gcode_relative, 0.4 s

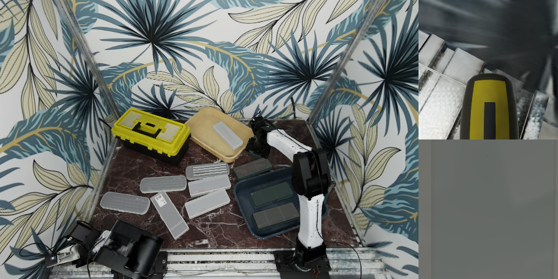R 470 -194 49, 28 -3 -96, -40 -91 -9, 68. L 22 556 19, -15 75 -64, 90 38 23, 27. Camera -112 54 883, 63 -1 -78, -1 -100 1

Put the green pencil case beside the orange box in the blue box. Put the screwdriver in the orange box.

T1 G91 G1 X-28.2 Y-8.5 Z46.4 A-1.5 B0.7 C-2.0 S40.1
T2 G91 G1 X4.6 Y-21.6 Z26.8 A-2.7 B1.7 C0.7 S0.9
